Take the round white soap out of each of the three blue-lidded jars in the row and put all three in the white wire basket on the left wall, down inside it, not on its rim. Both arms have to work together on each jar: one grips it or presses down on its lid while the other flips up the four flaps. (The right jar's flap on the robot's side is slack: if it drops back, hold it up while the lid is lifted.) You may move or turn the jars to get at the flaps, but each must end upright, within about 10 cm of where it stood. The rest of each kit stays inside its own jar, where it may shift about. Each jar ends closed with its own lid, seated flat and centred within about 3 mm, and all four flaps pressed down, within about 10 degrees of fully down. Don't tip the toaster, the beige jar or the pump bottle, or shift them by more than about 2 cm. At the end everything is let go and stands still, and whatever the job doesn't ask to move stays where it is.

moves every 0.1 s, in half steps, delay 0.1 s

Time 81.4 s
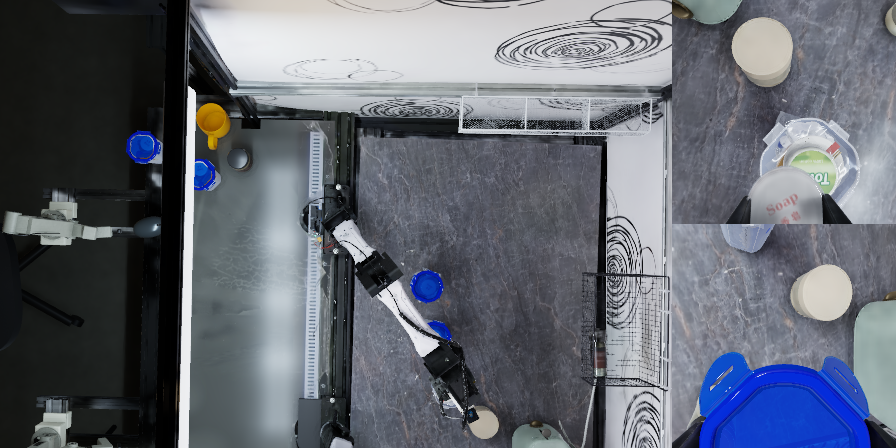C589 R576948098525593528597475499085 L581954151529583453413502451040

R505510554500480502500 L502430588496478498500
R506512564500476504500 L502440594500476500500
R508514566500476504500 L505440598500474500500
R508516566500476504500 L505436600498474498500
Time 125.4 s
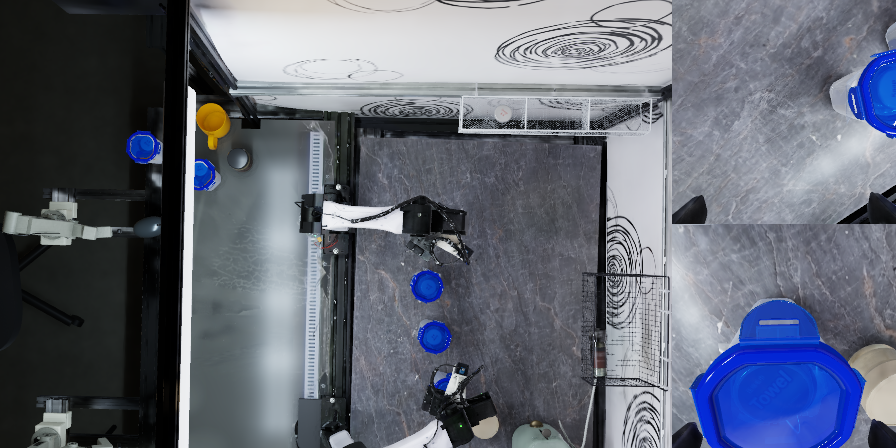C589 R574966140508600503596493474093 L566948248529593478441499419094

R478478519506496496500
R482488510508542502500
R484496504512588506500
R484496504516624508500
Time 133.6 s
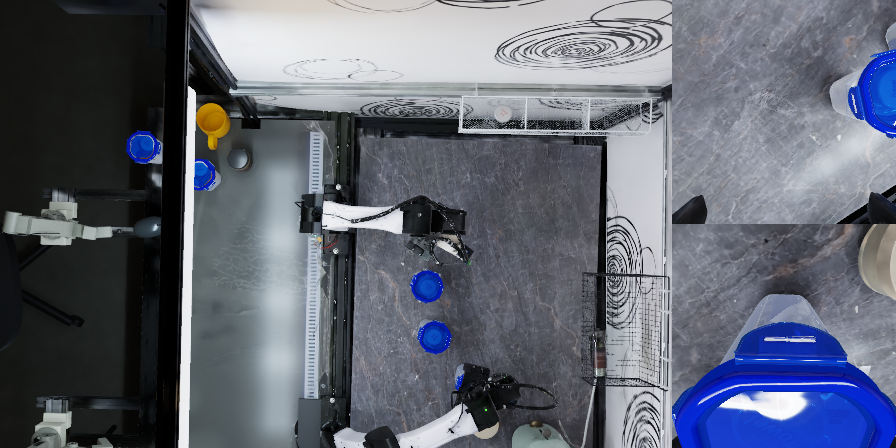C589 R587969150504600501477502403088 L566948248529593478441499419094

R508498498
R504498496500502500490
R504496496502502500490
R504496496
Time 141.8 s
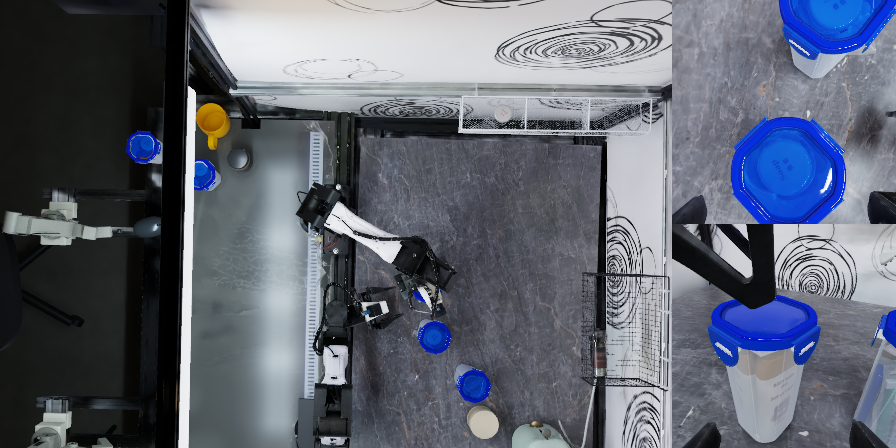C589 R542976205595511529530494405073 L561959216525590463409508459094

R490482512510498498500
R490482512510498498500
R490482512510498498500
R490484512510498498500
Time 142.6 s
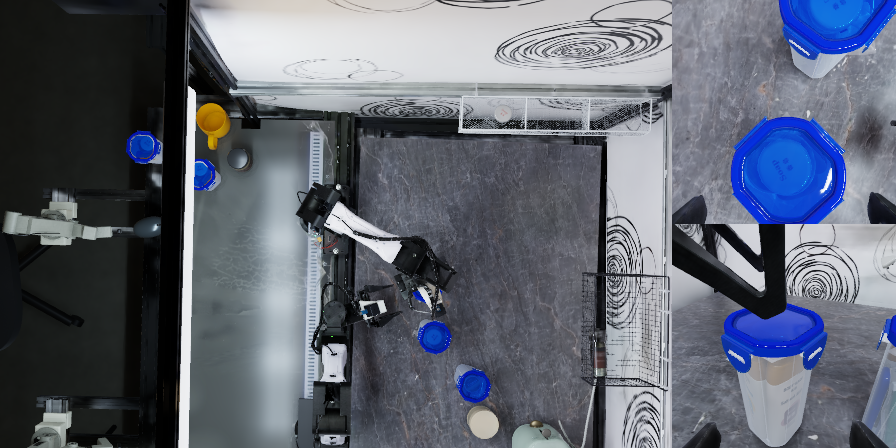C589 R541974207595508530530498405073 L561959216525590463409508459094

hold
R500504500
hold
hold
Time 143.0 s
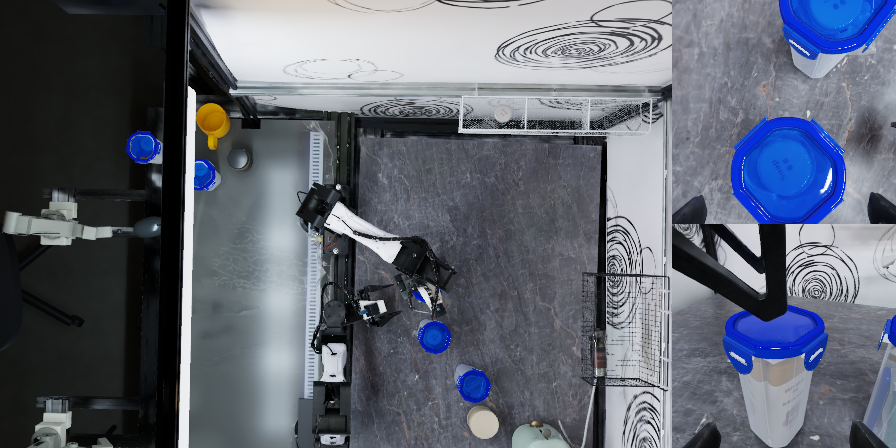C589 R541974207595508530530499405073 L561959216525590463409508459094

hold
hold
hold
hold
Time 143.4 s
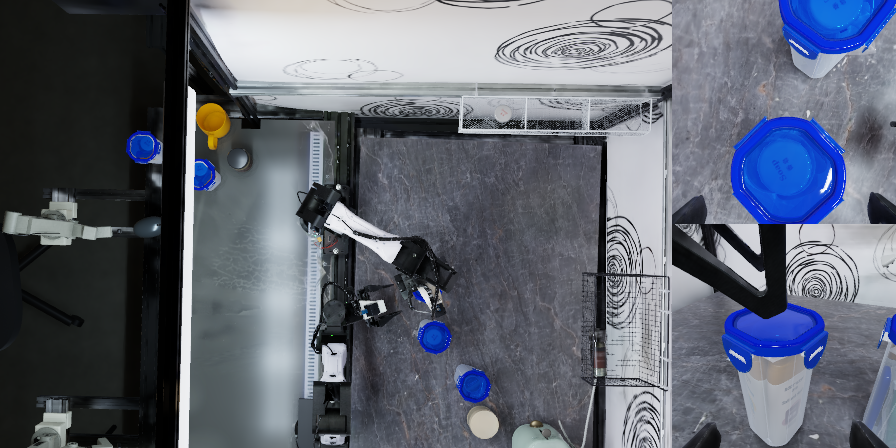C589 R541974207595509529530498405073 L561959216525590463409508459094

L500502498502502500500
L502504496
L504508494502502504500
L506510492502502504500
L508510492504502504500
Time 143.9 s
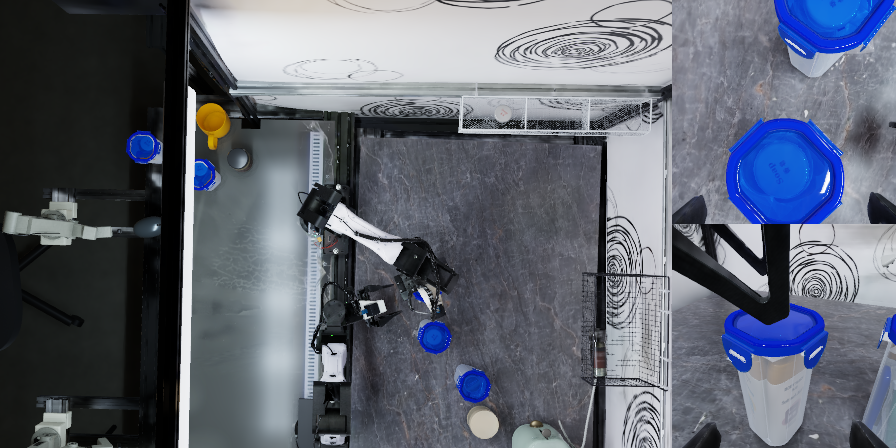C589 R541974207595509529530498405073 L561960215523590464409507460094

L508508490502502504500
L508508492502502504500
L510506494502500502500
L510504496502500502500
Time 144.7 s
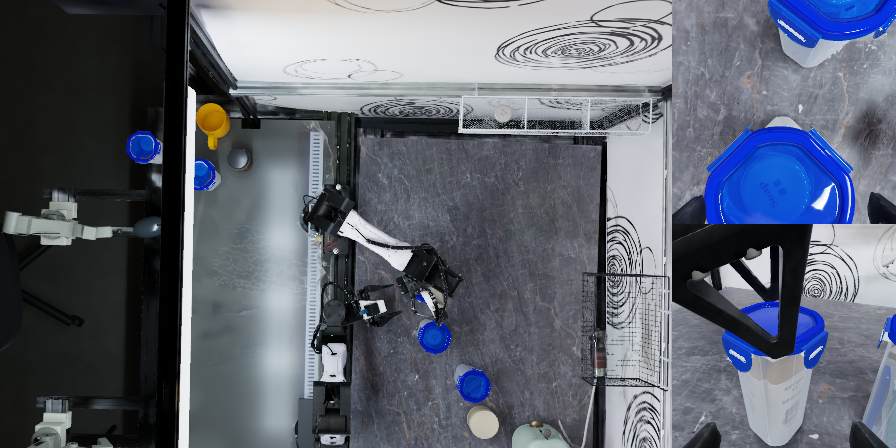C589 R541974207595509529530498405073 L561967214515594468408501461094

L510504496502500502500
L510502496
L510502496502500500500
L510498496
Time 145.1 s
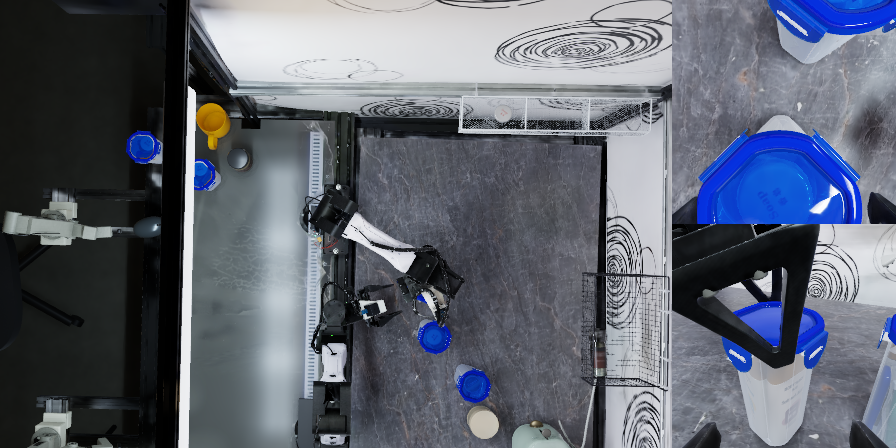C589 R541974207595509529530498405073 L561969214513594469408500461094

L510498496500500500500
L510494496
L510492498
L510488496
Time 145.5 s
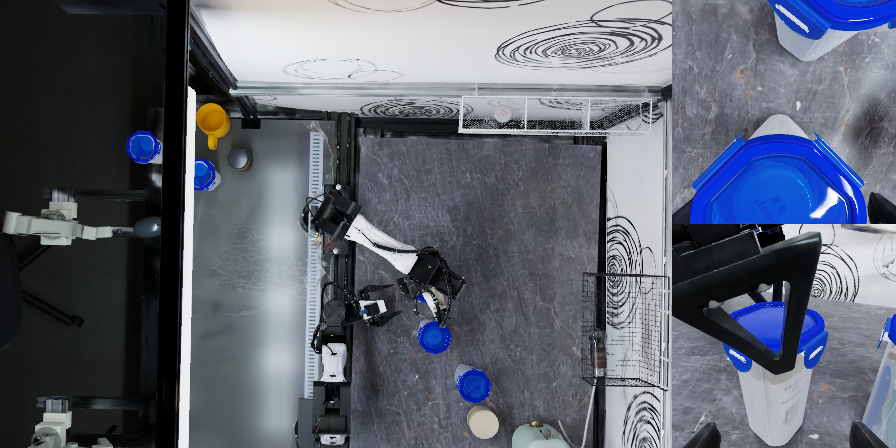C589 R541974207595509529530498405073 L561970214511595470408499461094

L510488496
L510488496
L508490498
L504494498
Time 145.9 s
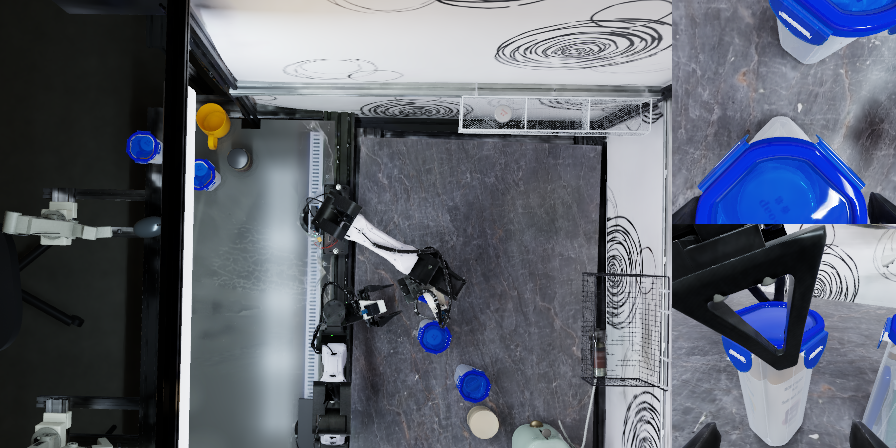C589 R541974207595509529530498405073 L562969214512595470408499461094

hold
L500498500500500500495
L500500500500500500495
L500500500500500500494
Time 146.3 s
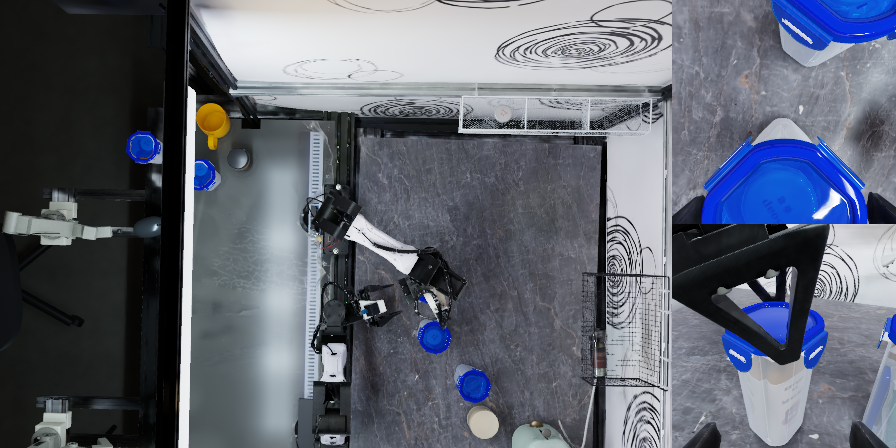C589 R541974207595509529530498405073 L562969213513594469408500461091

L500500500500500500494
L500500500500500500494
L500500500500500500494
L500500500500500500495
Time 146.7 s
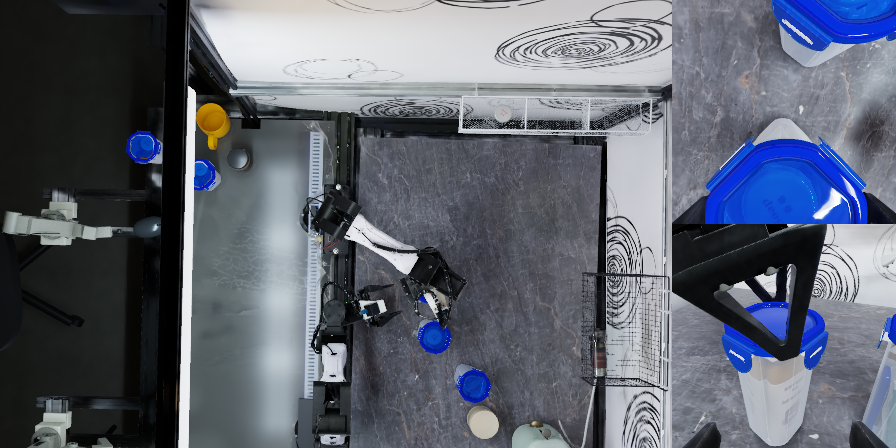C589 R541974207595509529530498405073 L562969213513594469408500461086

L500500500500500500495
L500500500500500500507
L500498500
L500496500500500498500
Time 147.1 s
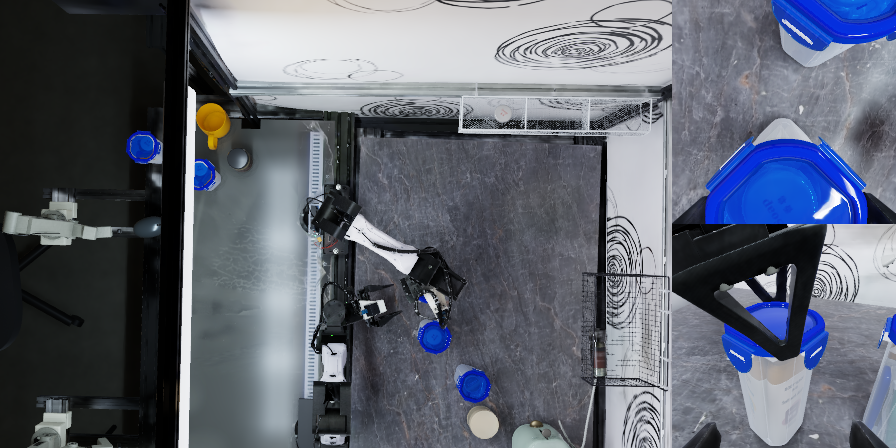C589 R541974207595509530530498405073 L562969213513594469408500461085

L500492500
L500488502498500496500
L500484502496500494500
L500482502496500492500
L498478500496500492500
L498476502496502490500
L502476504494502490500
L504476504494506490500
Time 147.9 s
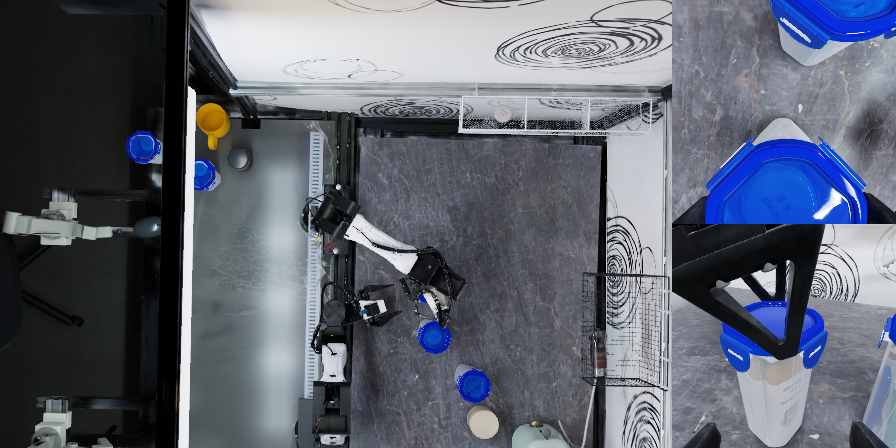C589 R541974207595509530530498405073 L562968214512594470408499461085

L504476500494510490500
L504476500494514490500
L506476498494520490500
L508476496494524492500
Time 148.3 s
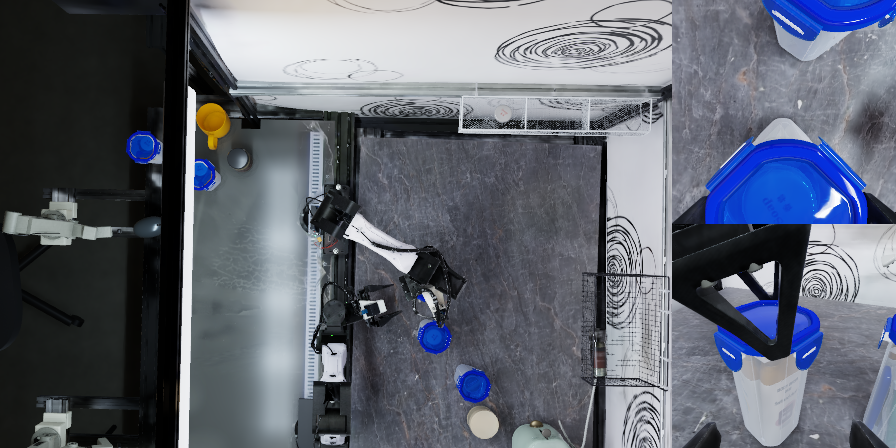C589 R541974207595509530530498405073 L561968215511595470406501466085

L510476492492528492500
L510480490492530494500
L506484490492530494500
L504484492494530496500
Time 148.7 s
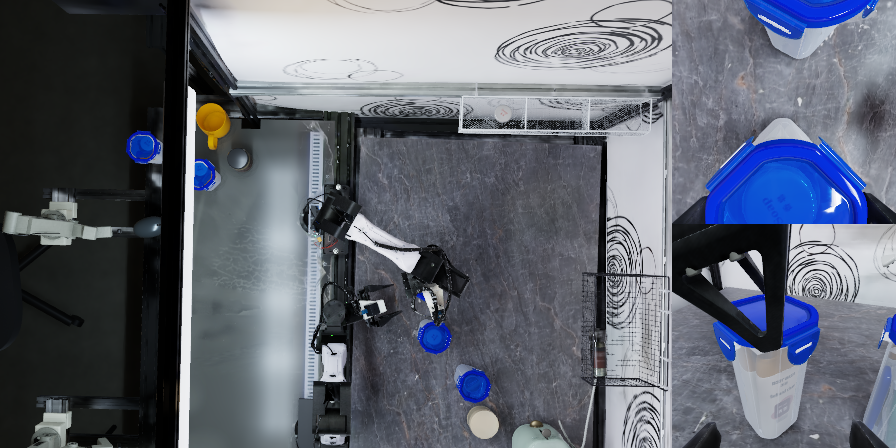C589 R541974207595509530530498405073 L562967215509595469403502477085

L504482492494530496500
L506482490492532496500
L504484490492532496500
L502486492492532496500
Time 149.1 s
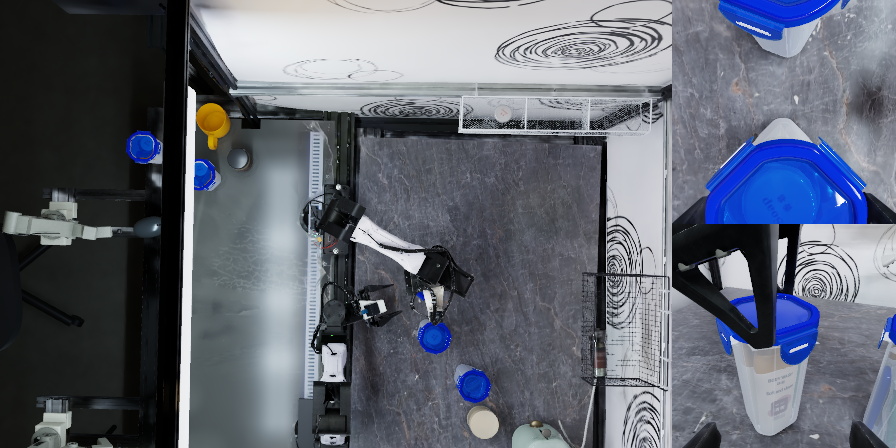C589 R541974207595509530530498405073 L563967215505595469400502491085

L502486492492530496500
L502484492492530496500
L502484492492530498500
L502484492492530498500
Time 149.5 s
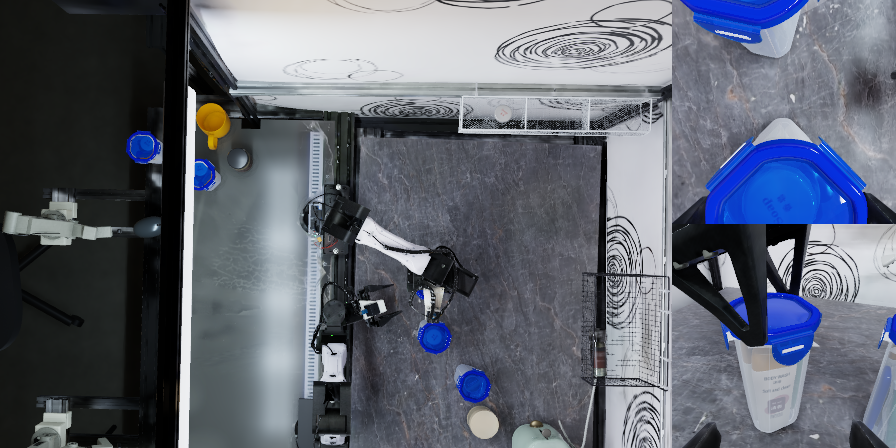C589 R541974207595509530530498405073 L563967215501595469400503505085

L500486492494530498500
L498488494494530498500
L498486494492530498500
L496488494492530500500
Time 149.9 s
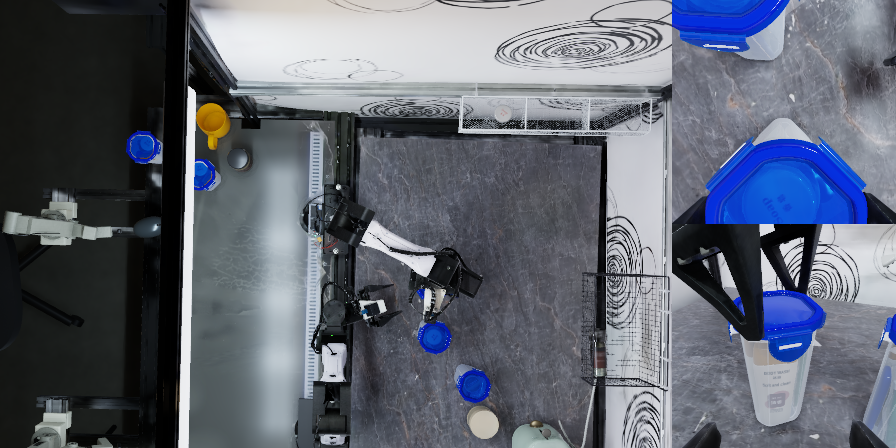C589 R541974207595509530530498405073 L564967214497595470402504521085

L498486494492530500500
L496488494494530500500
L496486494494530500500
L494488496492528500500
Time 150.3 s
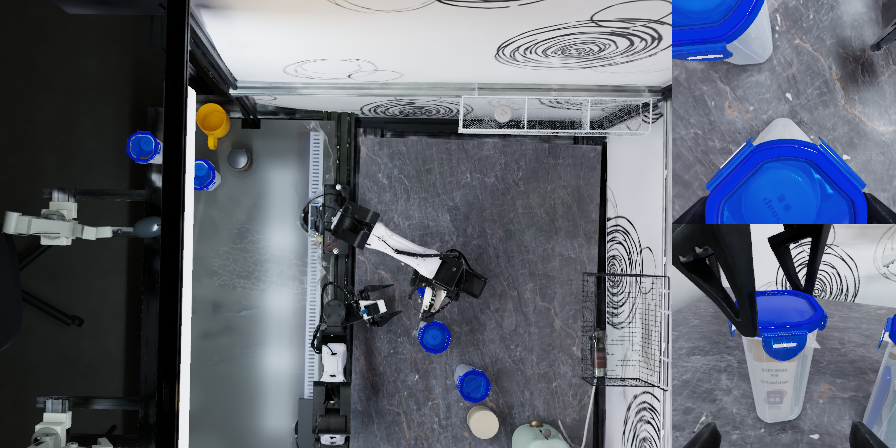C589 R541974207595509530530498405073 L565967214494595470406504533085

L494488496492526502500
L492488496492520502500
L492488496492514502500
L492486494492508502500
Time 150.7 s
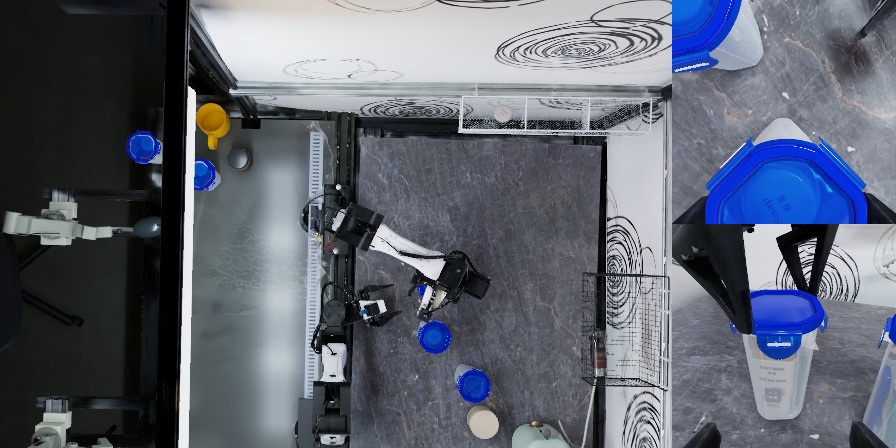C589 R541974207595509530530498405073 L565967214491595472410505544085

L492486494492504504500
L492486494492502504500
L492488494492502504500
L494490496494500504500
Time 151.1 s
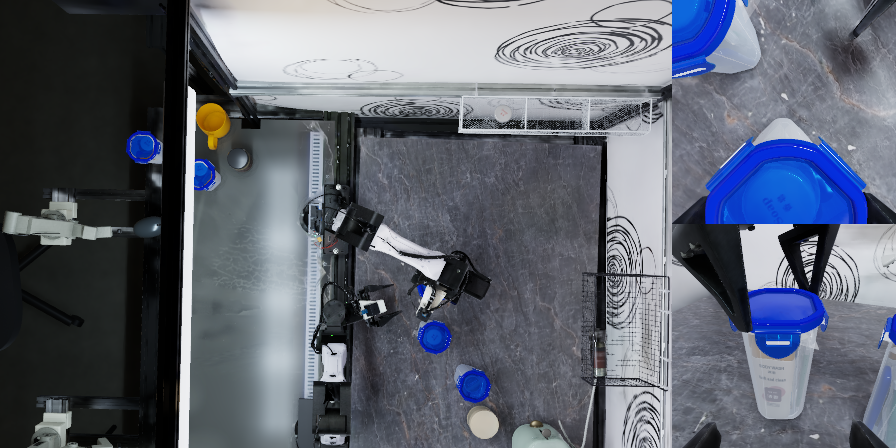C589 R541974207595509530530498405073 L565966214490595471411505546085

L496492498
L498494498
hold
hold
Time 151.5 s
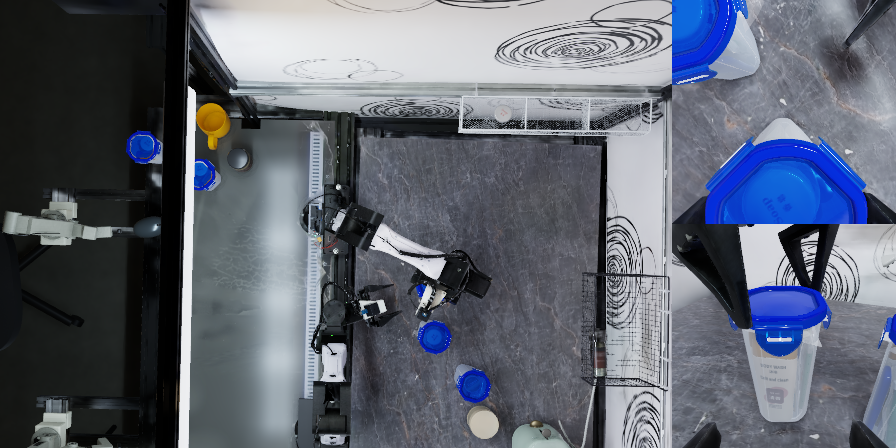C589 R541974207595509530530498405073 L564965213489594469411505546085

hold
L500502500500500500505
L500504500
L500508500502500502500
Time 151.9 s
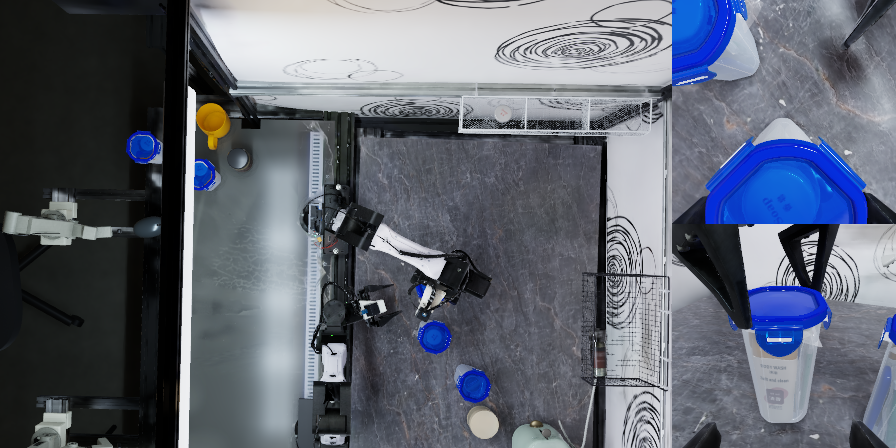C589 R541974207595509530530498405073 L564965213489594469411504546085

L502512500
L502514500502500504500
L502516500
R508500502 L502518500504500504500
R516502504498498500500 L502516500
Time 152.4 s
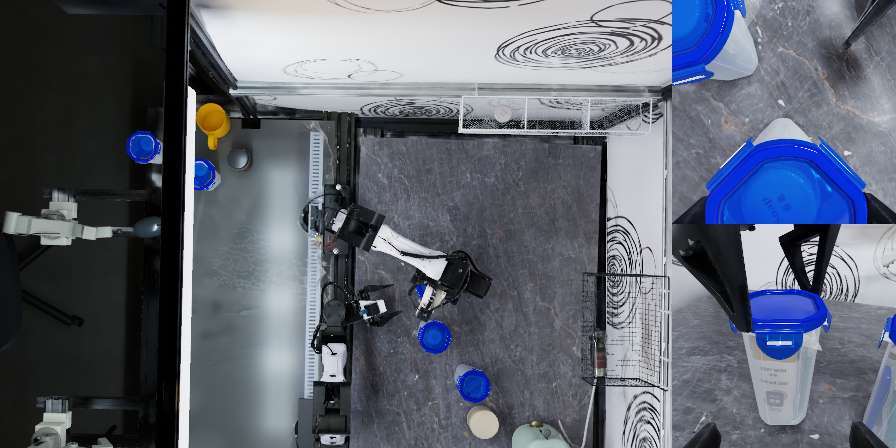C589 R541974207595509530530498405073 L564966213487594469411503546085

R528502509498494500500 L502516500502500504500
R538504515496492500500 L502516500
R534506515496492500500 L502514500
R526508517494490500500 L502514500502500504500
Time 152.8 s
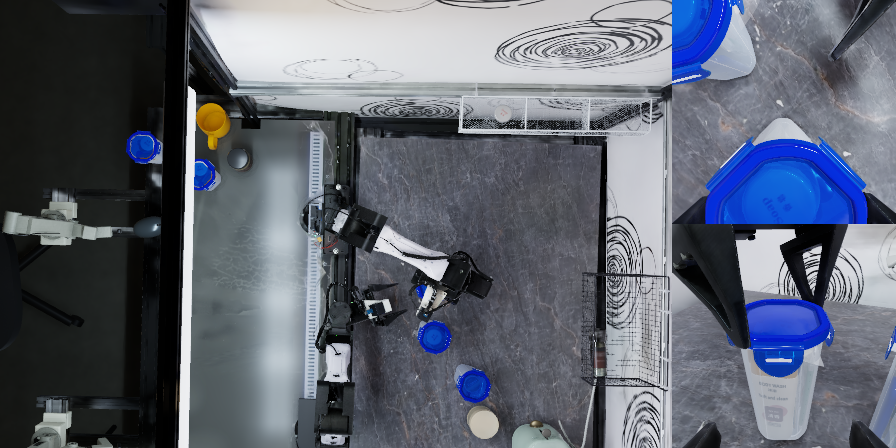C589 R545974208595509531531499405073 L564967213486594470411502546085

R518508518496490500500 L502514500
R518506516496492500500 L502514500
R518508514496492500500 L500510500
R518508514496492498500 L500510500
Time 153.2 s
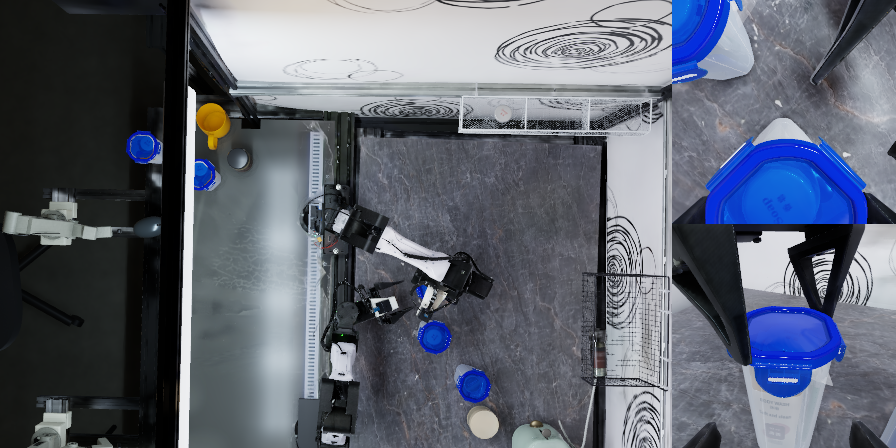C589 R549974210593510534535498406073 L564968213485594470411500546085

R516508512496494498500 L500510500
R516508512496494500500 L502512500502500502500
R512504510 L500512500
R508502508 L500512500
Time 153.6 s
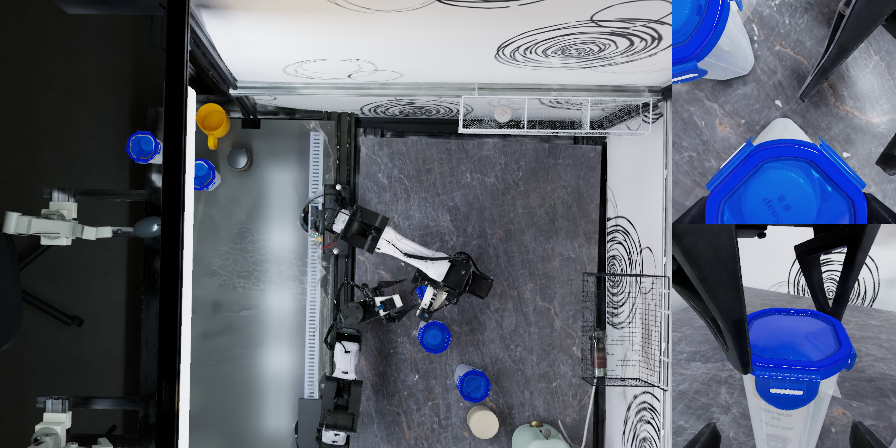C589 R551975211592510537537497407073 L565968213485594470411500546085

R504504504 L500510502
R502506502 L500510502
R502506502 L500510502
R502506500 L498510502
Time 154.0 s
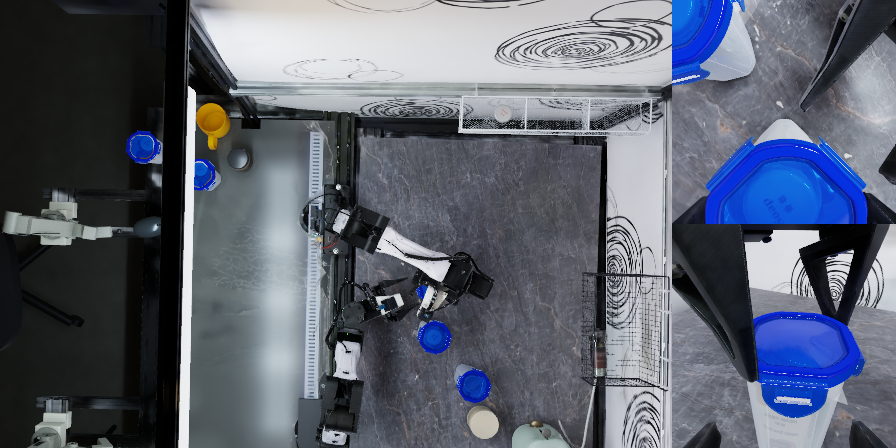C589 R551974212592510538538497408073 L565968213485594470411501546085

R502506500 L498510504
R502506500 L498508504
R502504500 L498508502
L498508502
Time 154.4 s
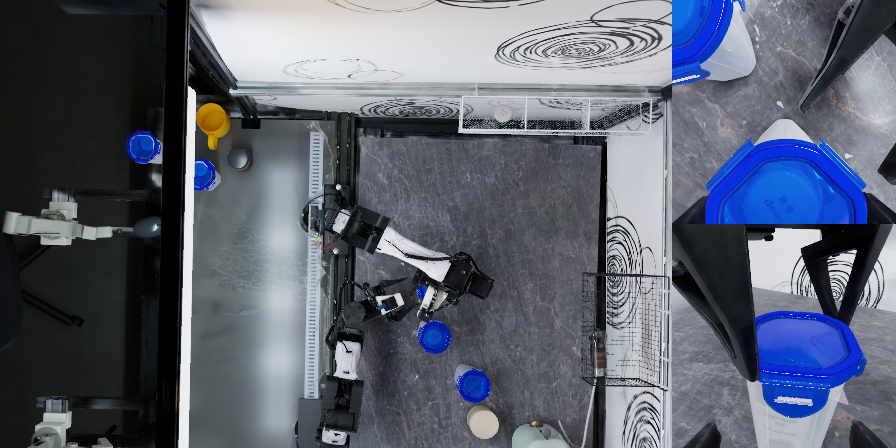C589 R552975212592510538538496408073 L565969213485594470411501546085

L498508502
L498508502
L498508502
L498508502
L498508502
R502502500 L498508502
R506502500 L496508500
R512500500502502498500 L496508500
R516500502502504498500 L496508500
R516498502504504498500 L498508502
R516494504506504498500 L498508502
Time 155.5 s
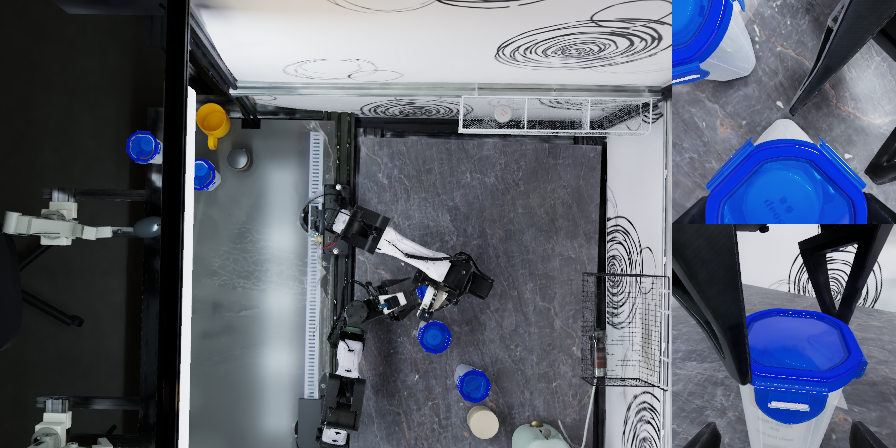C589 R554976212593511536537495407073 L565969213485594470411500546085

R518492504506504496500 L498508502
R520492505506506498500 L498508500
R522492505508506498500 L498508500
R522490505508506498500 L498508502
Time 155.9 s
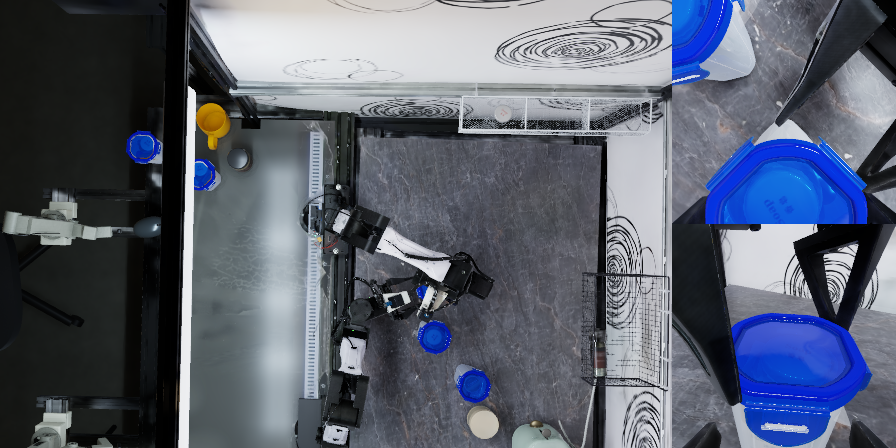C589 R557976212594510534535495406073 L565969213485594470411500546085

R520494503506506498500 L498508502
R518494504506506498500 L498508502
R516494504506504498500 L498508500
R514492504506504498500 L498508502
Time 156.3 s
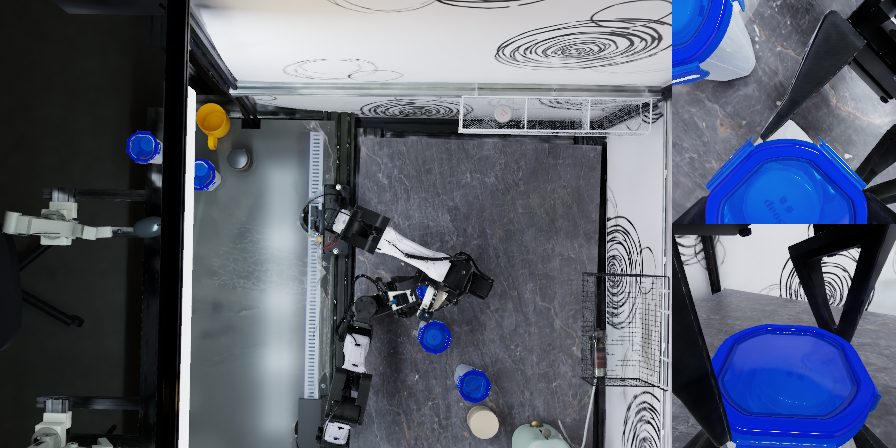C589 R560976214594509532532496405073 L565969213485594470411500546085

R514494504506504498500 L498508502
R514494504506504498500 L498508502
R512494502506504498500 L498508500
R510494502506504498500 L498508500
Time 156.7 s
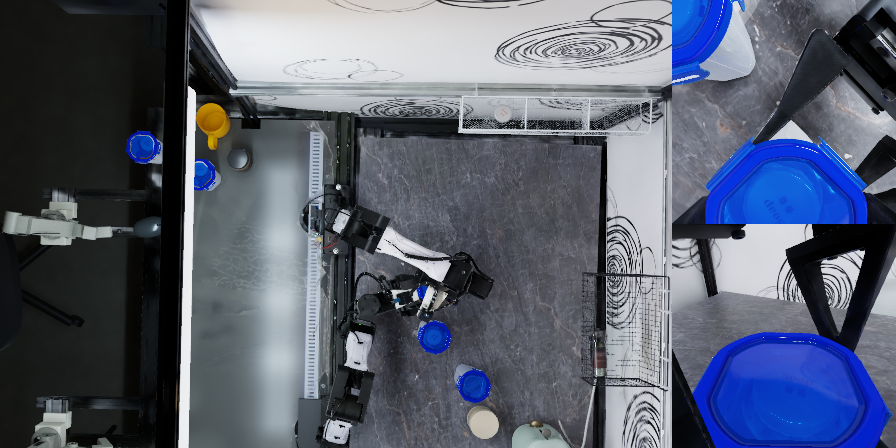C589 R563976214595508530530497405073 L565969213485594470411500546085

R506492500506502498500 L498508502
R504492500506502498500 L498508502
R502492500506502500500 L498508502
R502492500506502500500 L498508502
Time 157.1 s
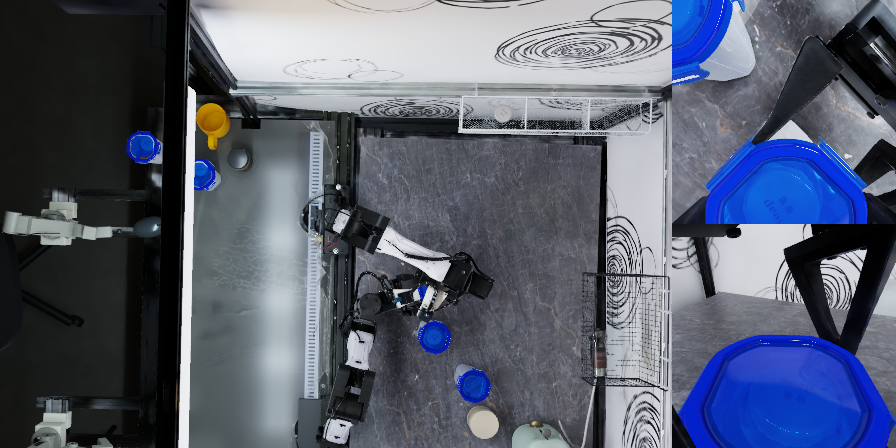C589 R563976214595508529530497405073 L565969213485594470411500546085

R502492500506502500500 L498508502
R500492500 L498508502
R502494500 L498508500
R500494498 L498508500
R500494498 L498508500
R500494498 L498508502
R500496498 L498508502
R500496498 L498508502
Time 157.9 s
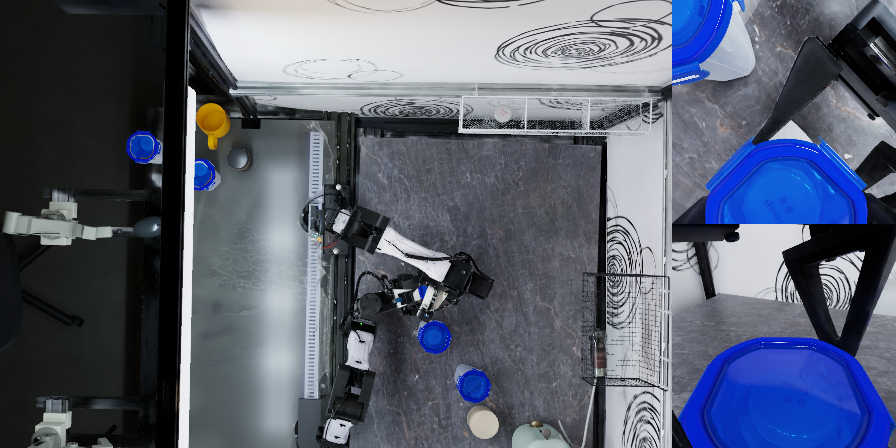C589 R564976215595508529530498404073 L565969213485594470411500546085

R500496498 L498508502
R500496498 L498508502
R500496498 L498508502
L498508502
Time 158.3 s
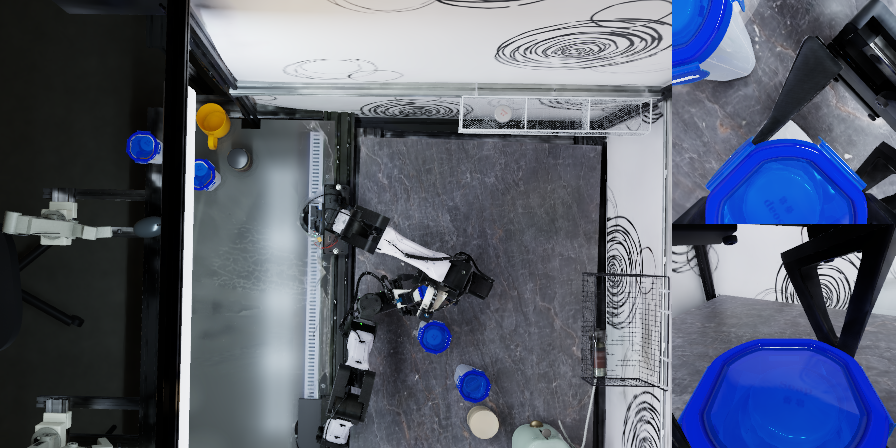C589 R564975215595508529529499404073 L565969213485594470411500546085

R500498498500500498507 L498508500
R500498498500500498507 L498508500
R500500500500500498512 L498508502
R500502500500500500508 L498508502
R496502502498498500505 L498508502
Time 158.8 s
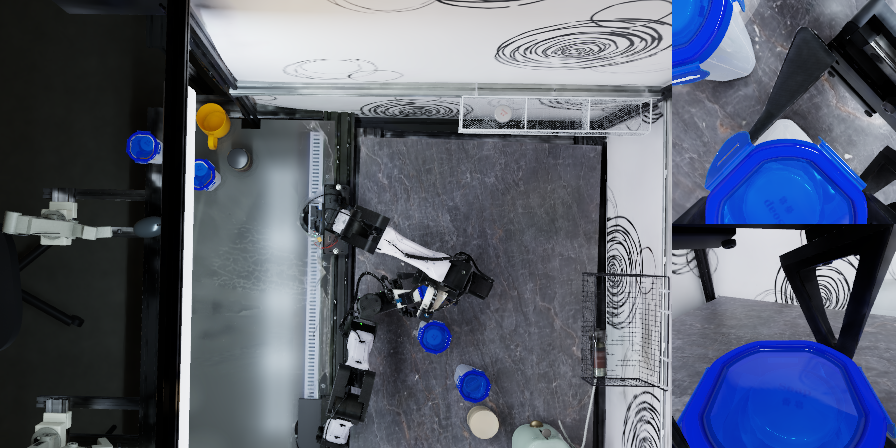C589 R564975214596507529529500404086 L565969213485594470411500546085

R492504504 L498508502
R490506502496496500494 L498508502
R492506502496496500494 L498508502
R490508498 L498508502
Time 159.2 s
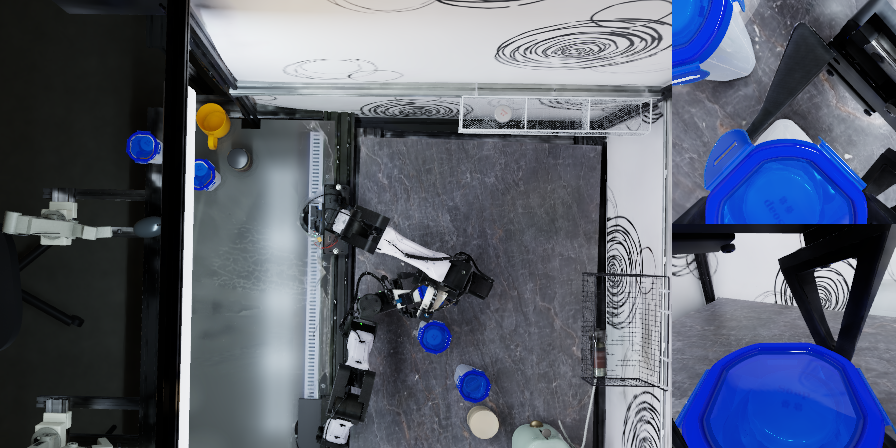C589 R564974214596506529529501404083 L565969213485594470411500546085

R486516496492496502500 L498508502
R480518495490494502500 L498508502
R476520495488494502500 L498508502
R464518493488490502500 L498508502
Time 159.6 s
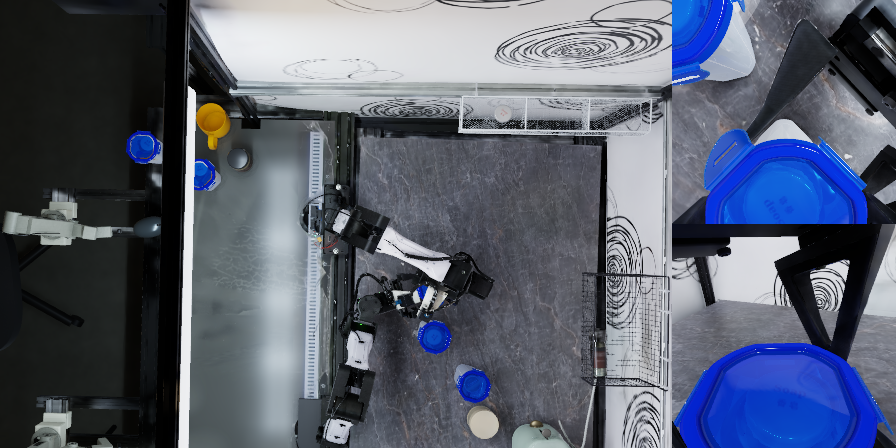C589 R563975213596506529529500404081 L565969213485594470411500546085

R456512493488488502500 L498508502
R440506488488484502500 L498508500
R432494486490480502500 L498508500
R444488489492484502500 L498508502
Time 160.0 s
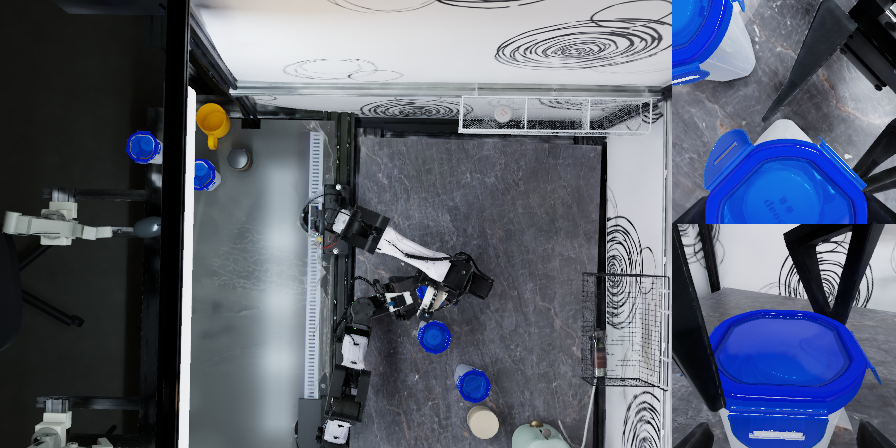C589 R557978212594508533533497406081 L565969213485594470411500546085

R450490491494484500500 L498508502
R454496493492486500500 L498508502
R454502489490486502500 L498508502
R456498493490486502500 L498508502
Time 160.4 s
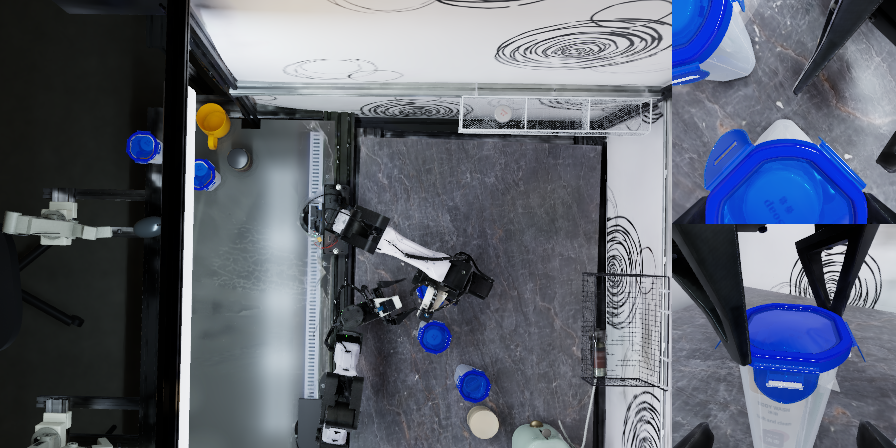C589 R550976210592509538539496408081 L565969213485594470411500546085

R464496493492488502500 L498508502
R472502493490490500500 L498508502
R474510493488490500500 L498508502
R472510493488490502500 L498508502
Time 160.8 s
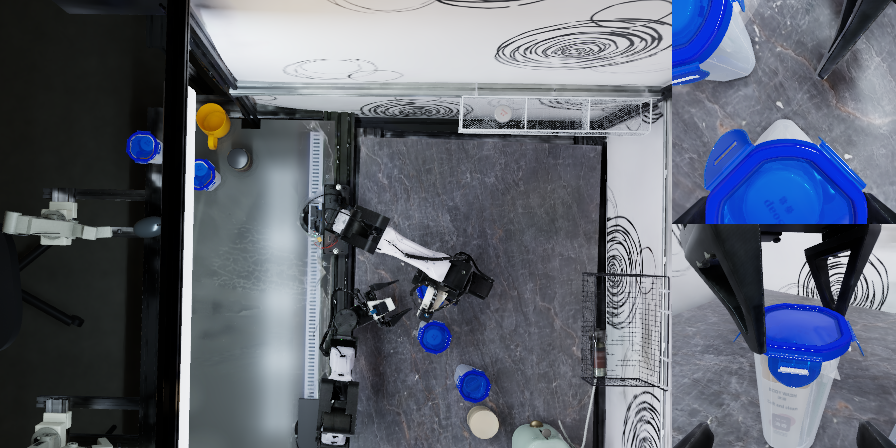C589 R546975209590509542542495410081 L565969213485594470411500546085

R470504493490490502500 L498508502
R470500495492490500500 L498508502
R478504495492492500500 L498508502
R484510494490494500500 L498508502
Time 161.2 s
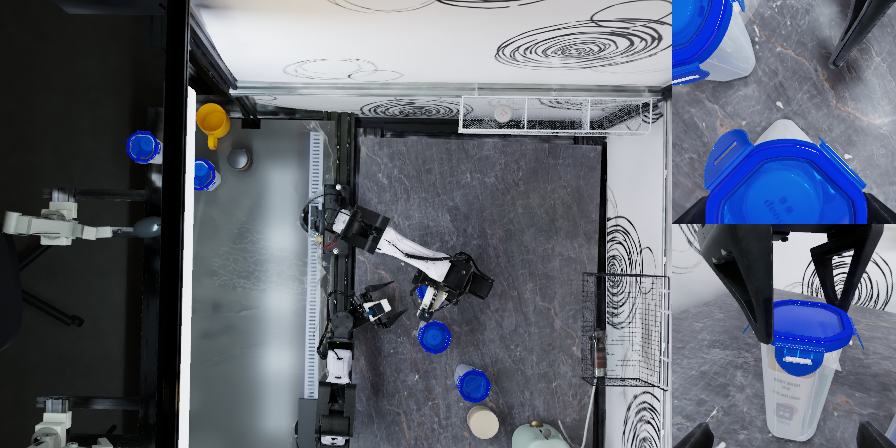C589 R543975209589509544545495411081 L565969213485594470411500546085

R488506496492494500500 L498508502
R490506496492496500500 L498508502
R490506496492496500500 L498508502
R490504496492494500500 L498508502
R490504498492496500500 L498508502
R494502500494496502500 L498508500
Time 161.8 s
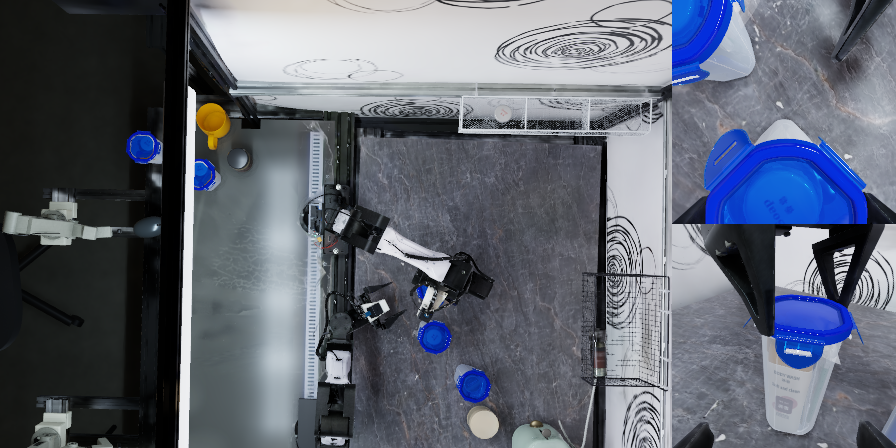C589 R542975208589510545546494411081 L565969213485594470411500546085

R496506502 L498508500
R498506502 L498508502
R498506502 L498508502
L498508502
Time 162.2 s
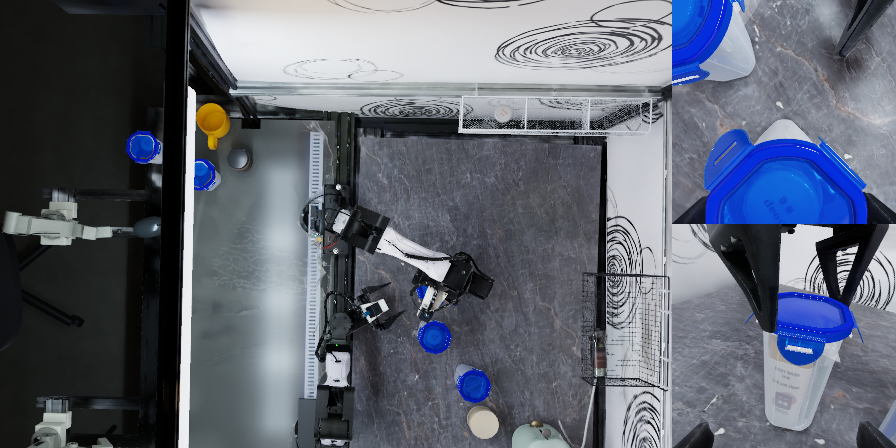C589 R541976208588512546547491412081 L565969213485594470411500546085

L498508502
L498508502
L498508502
L500504502
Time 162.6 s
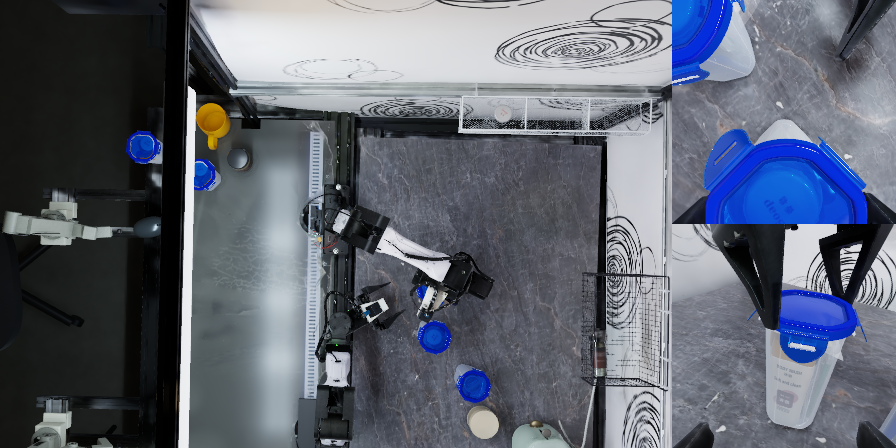C589 R541976208588512546547491412081 L565969213485594470411500546085

L502500504500498500500
L500500502500498500514
hold
L500498502500500500507
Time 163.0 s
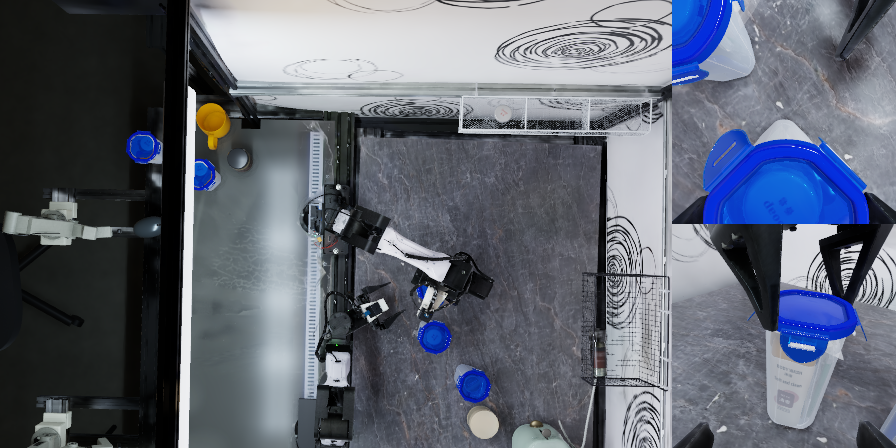C589 R541976208588512546547492412081 L564969213484594470411500546091

L502488500
L504482500
L504480500498498494500
L502476500498498492500
L502472500496500492500
L502466500496500490500
L502462500496500488500
L502456502494500486500
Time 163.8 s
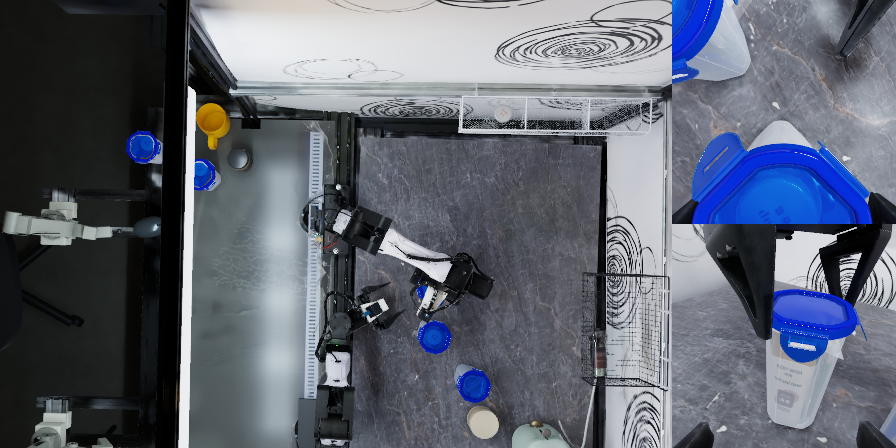C589 R541976208588512546547492412081 L564971213483594471411498546094

L500452502494500484500
L500448502492500482500
L498448502492498482500
L498448502492496484500
